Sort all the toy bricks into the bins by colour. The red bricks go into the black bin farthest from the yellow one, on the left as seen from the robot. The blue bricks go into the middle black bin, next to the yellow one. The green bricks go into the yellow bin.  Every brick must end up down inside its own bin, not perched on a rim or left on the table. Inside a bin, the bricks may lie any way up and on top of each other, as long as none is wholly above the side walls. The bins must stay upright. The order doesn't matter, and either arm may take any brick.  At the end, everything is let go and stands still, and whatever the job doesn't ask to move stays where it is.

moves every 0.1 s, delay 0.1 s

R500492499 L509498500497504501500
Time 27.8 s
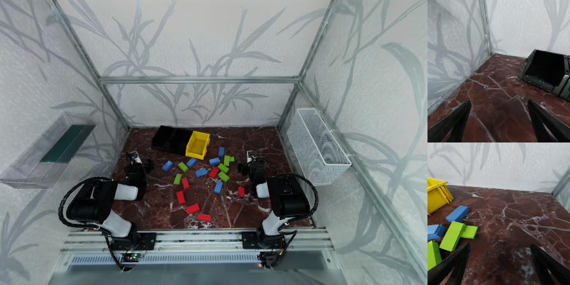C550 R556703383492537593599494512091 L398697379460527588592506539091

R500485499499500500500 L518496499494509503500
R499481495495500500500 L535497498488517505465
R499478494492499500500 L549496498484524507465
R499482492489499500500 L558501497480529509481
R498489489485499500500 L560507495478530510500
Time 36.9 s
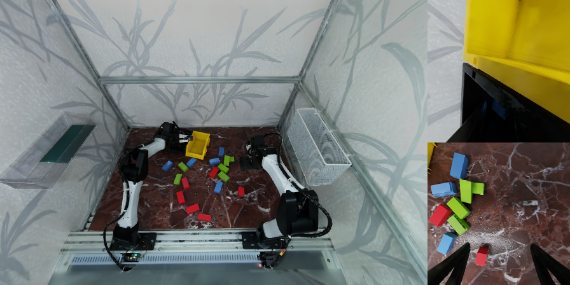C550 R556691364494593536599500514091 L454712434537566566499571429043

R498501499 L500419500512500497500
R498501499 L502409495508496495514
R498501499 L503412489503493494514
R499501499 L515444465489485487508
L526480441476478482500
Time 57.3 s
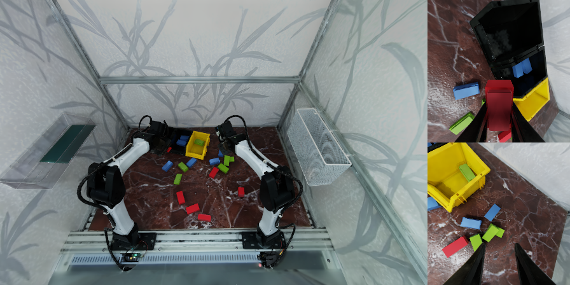C550 R528681388496584554586475545043 L437688397504587550555457572031

R558508436484522519500 L469480593524488489490
R557505438488523517500 L472490593522490491490
R542522456487517511500 L481502586517493493490
R528539473484512506500 L488509579514495495490
R510539488485505503500 L497506555510498496490
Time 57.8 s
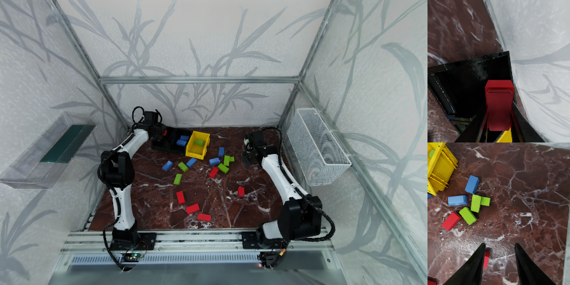C550 R554682368495588546598497517043 L427689430503575566539438568031

R501531492488501502500 L503500535508499498490
R497517495492499502500 L501492517506499498490
R496510496495498502500 L500486513506499499490
R496510496495498502500 L497487511506499499490
R497510496495499502500 L497491509505499499490
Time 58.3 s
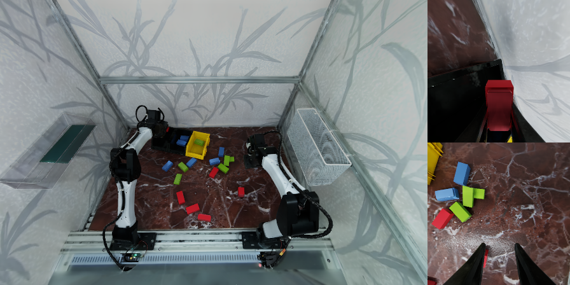C550 R555688366496592540599499514043 L427693439503572569538435566031

R497510496495499501500 L497494508504499499490
R499508496496499500500 L498494508504499499490
R500505496497499500500 L498495508504499499490
R500502497 L499495507503500499490
R500501498 L500496505
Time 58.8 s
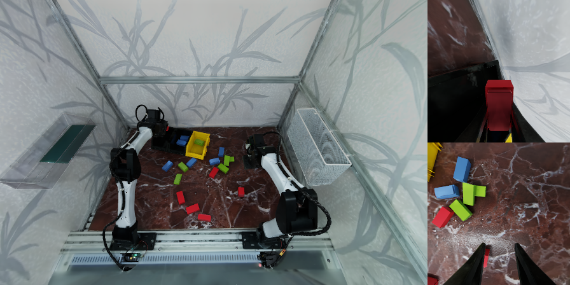C550 R554690366494593537599501515043 L427692441503571570537434565031

L500497503
L500498501
hold
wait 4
L499510500498500501490
L499519500497500501490
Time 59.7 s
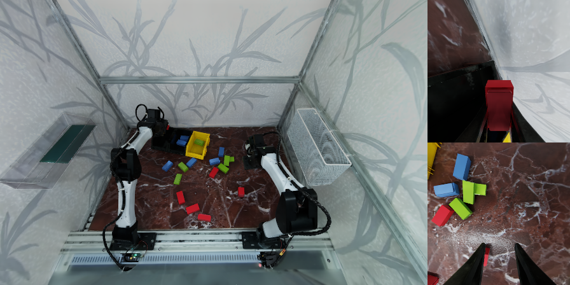C550 R554690365494593536599501516043 L427691442504569572537432564031

L498535500494500501490
L498548498491500501490
L498554496490500501490
L498554495490500501490
L498540495492500501490
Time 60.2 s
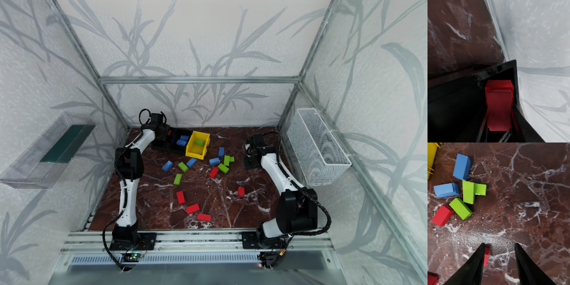C550 R554690365494593536599501516043 L427705442504575566537438569031

L498527495494500501490
L498513497497500500514
L499504498499500500513
L498500499500500500511
L498499500
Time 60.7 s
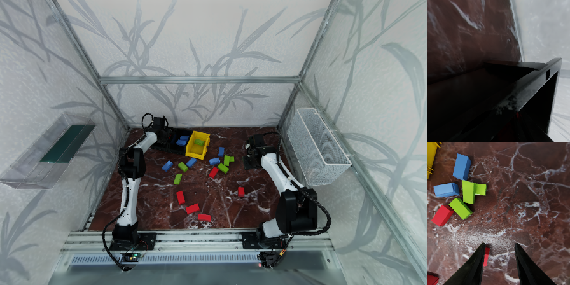C550 R554690365494593536599501516043 L427714441504579561538442572043

L498482502502499500500
L498466504505499500500
L498444502509499500500
L497429498510500500500
L500420491509501502500
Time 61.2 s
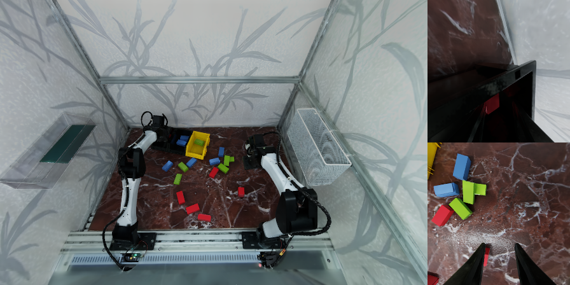C550 R554690365494593536599501516043 L428710443504576564537439570043

L503414486507503503500
L515428474503508508514
L527447463498514512514
L544468446494522518508
L560483435492529522500
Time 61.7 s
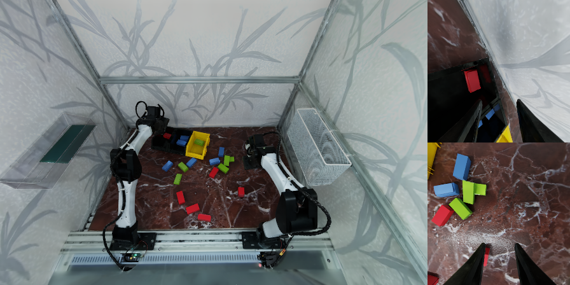C550 R554690365494593536599501516043 L431685439505571570545435562056

L567497428491534525500
L566501429493536526500
L561505431494538527500
L556507433495539527500
L555509433497540527500
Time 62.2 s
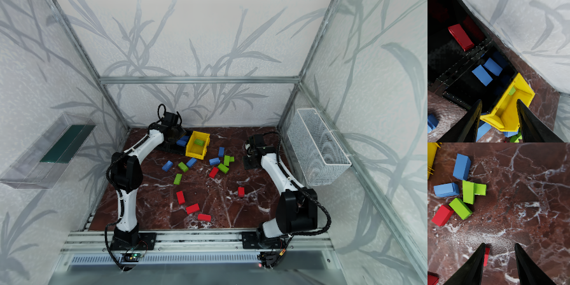C550 R554690365494593536599501516043 L460687414515580558582457538056

L554511433497540526500
L554514433498541525500
L554515435498541524500
L552527435497539523500
L551538436496538523500
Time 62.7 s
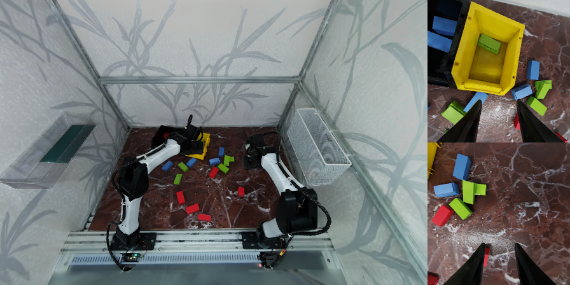C550 R554690365494593536599501516043 L486695390521587545598482490056

L548537440497533519500
L545536444498529517500
L530525461499519511500
L519512477501512506500
L505504491501505504500
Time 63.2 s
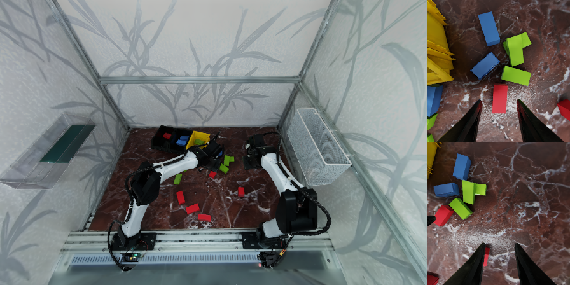C550 R554690365494593536599501516043 L508705369524590535588495452056

L498502499501502503500
L497502499501501503500
L496502499501501503500
L496502499501501503500
L496502499501501503500
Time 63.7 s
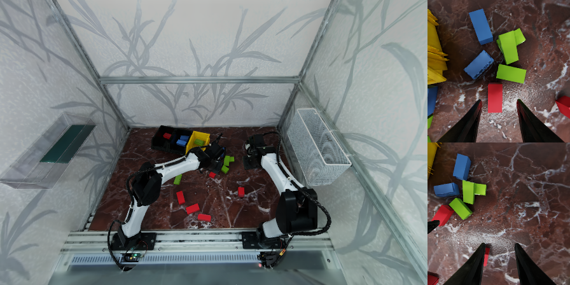C550 R554690365494593536599501516043 L509705368524591535587496450056

L497502499
L497502498
L497502498
L497502498
L498502498
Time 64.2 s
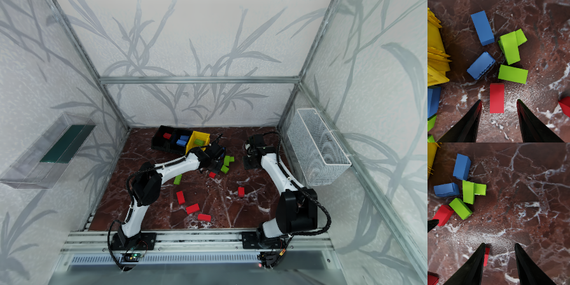C550 R554690365494593536599501516043 L508705369523590536586498449056

L498502498
L498502498
L498502498
L498502498
L498502498
L499502498
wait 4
L499509500499500501500
L499518499497500503500
L498532498495500505500
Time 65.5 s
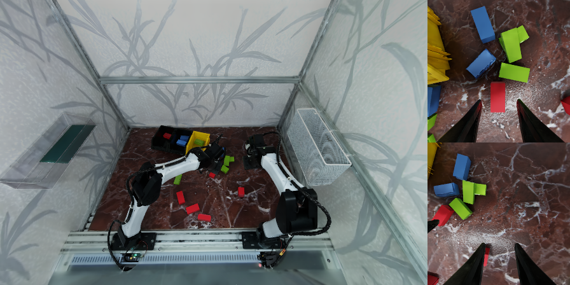C550 R554690365494593536599501516043 L508706368522591536586499449056

L497543497493500507500
L497539497494500506500
L498529497496500504500
L499518498497500502500
L500516499498500502500
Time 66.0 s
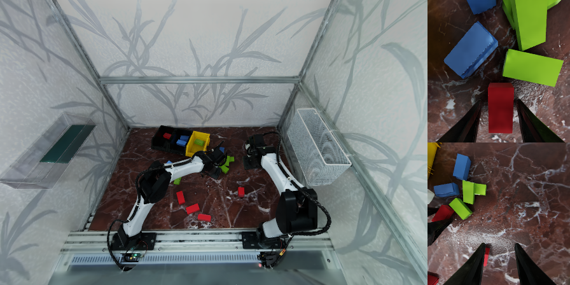C550 R554690365494593536599501516043 L505719366514595529586503449056

L500516500498500502460
L501516499498500502460
L499515500498500502471
L499515499498500503480
R494501503501498499500 L500492501499499500480
